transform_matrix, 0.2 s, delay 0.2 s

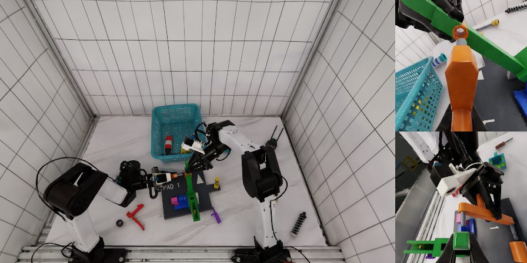R 288 -26 167, -43 79 -43, 84 18 -50, 14. L 299 39 90, 32 -92 -23, -86 -18 -47, 16. Camera -123 -60 886, 65 0 -76, 0 -100 0
right matrix: 0.322 0.844 -0.429 0.288 0.580 0.182 0.794 -0.026 0.749 -0.504 -0.431 0.167; gripper: 0.014
left matrix: -0.390 -0.865 0.317 0.299 -0.344 -0.182 -0.921 0.039 0.854 -0.468 -0.227 0.090; gripper: 0.016

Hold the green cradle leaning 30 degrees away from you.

right matrix: 0.321 0.845 -0.429 0.288 0.581 0.183 0.793 -0.026 0.748 -0.503 -0.432 0.167; gripper: 0.000
left matrix: -0.394 -0.863 0.317 0.300 -0.341 -0.183 -0.922 0.037 0.853 -0.472 -0.222 0.092; gripper: 0.000
